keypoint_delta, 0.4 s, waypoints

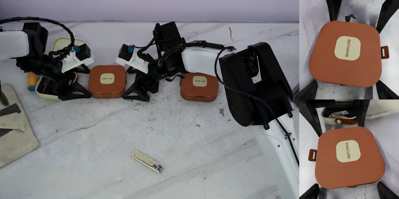R -65 708 583, -79 61 7, 11 3 99, 92. L -189 703 582, 72 68 11, 16 -1 -99, 91. Camera 724, -1 80 59, 100 1 0

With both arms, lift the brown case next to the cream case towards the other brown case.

R496503499500500496502499505 L503507497500499495499500504
